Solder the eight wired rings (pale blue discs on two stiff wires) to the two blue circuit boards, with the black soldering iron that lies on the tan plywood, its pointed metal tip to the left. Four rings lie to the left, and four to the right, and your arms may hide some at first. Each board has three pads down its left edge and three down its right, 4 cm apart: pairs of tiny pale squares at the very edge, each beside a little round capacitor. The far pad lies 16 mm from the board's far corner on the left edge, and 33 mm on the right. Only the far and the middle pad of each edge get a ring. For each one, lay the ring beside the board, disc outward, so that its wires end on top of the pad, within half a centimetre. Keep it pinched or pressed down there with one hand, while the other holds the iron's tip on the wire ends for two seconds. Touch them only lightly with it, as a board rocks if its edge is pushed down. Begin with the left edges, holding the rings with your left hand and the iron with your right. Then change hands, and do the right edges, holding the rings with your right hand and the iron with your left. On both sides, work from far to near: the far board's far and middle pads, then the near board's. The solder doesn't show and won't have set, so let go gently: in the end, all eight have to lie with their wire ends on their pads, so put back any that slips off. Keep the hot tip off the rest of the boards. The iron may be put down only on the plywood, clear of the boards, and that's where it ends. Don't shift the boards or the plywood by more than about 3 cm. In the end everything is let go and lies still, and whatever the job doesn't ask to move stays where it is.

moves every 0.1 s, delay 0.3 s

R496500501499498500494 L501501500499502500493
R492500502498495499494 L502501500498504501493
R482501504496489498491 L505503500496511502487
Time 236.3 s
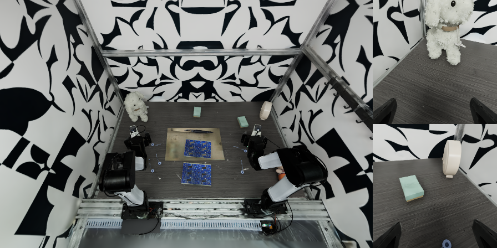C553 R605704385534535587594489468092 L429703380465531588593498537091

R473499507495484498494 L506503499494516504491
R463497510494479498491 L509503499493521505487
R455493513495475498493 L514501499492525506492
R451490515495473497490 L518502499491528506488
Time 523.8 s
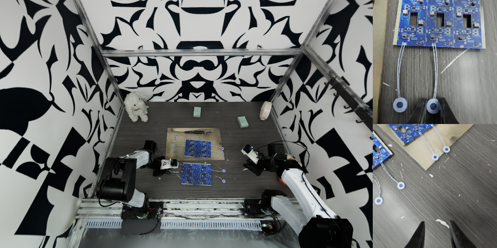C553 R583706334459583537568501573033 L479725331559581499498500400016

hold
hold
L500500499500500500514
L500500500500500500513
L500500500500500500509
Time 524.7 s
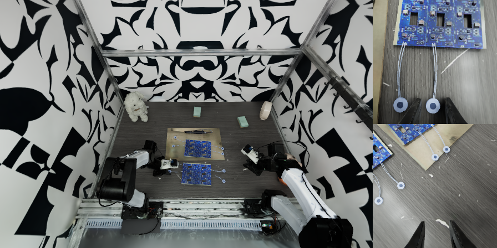C553 R583706334459583537568501573033 L479725331559581499498500400028

hold
L500498500
L500496500
L500488500
L500480500
L498471501500499500500
L496466503501498500500
L486470501500492500500
L476476499499486500500
L466480498498480500505
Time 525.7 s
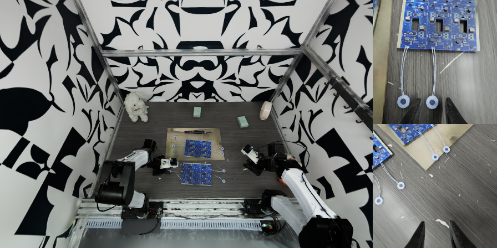C553 R583706334459583537568501573033 L479721331559581499498501400028

L462482498498477500505
L462484496497476499500
L466487494497478499500
L475490493496483499500
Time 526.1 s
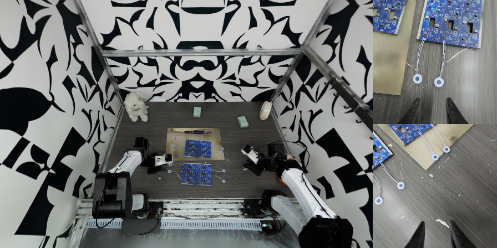C553 R583706334459583537568501573033 L471714332558581510514503401031

L481491493496486499500
L484492494497488499500
L484492496498489499500
L486492498499490499500
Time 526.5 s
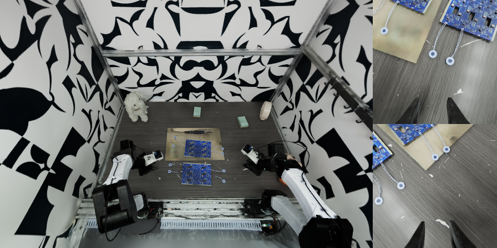C553 R583706334459583537568501573033 L460710332554581523536502407033

L489492499499492500500
L492492500500494500500
L492491501501494500500
L490491502501493500500
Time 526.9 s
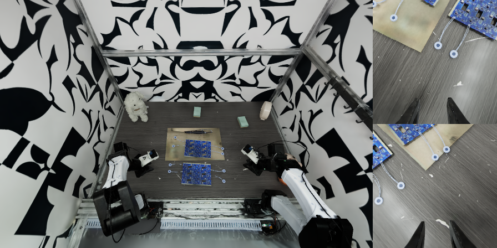C553 R583706334459583537568501573033 L455709331552581527546499411033

L490490502501493500500
L492491502501494500500
L495491502501496500500
L496491502
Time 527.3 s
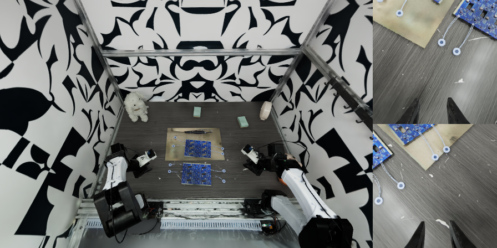C553 R583706334459583537568501573033 L453709331551581529551499414033

L497492502
L497492503
L498492503
L498492503
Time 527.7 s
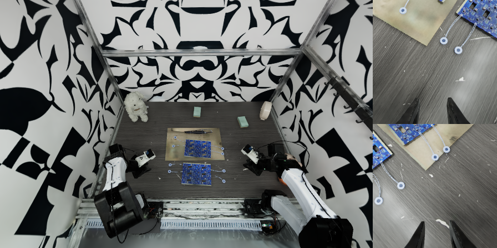C553 R583706334459583537568501573033 L452709330550581530553499415033

L498493503
L499495502
hold
hold
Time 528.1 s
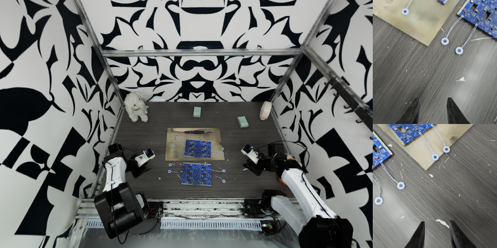C553 R583706334459583537568501573033 L451707331550581532554500416033

hold
hold
hold
hold
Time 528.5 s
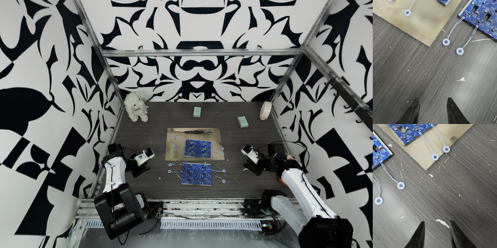C553 R583706334459583537568501573033 L451706331550581532554500416033

hold
hold
hold
hold
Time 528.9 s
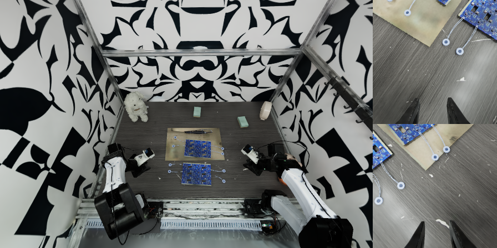C553 R583706334459583537568501573033 L451706331550581532555500416033

hold
hold
hold
hold
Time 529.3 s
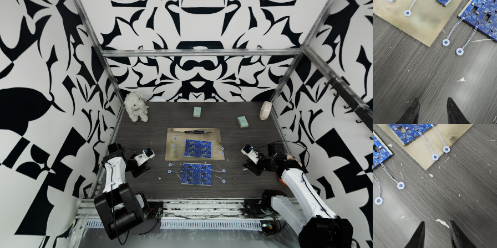C553 R583706334459583537568501573033 L452706331550581532554500416033

hold
hold
hold
hold
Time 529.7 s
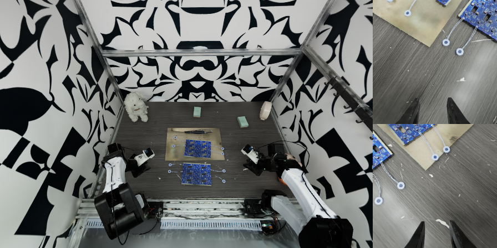C553 R583706334459583537568501573033 L452706331550581532554500416033

done
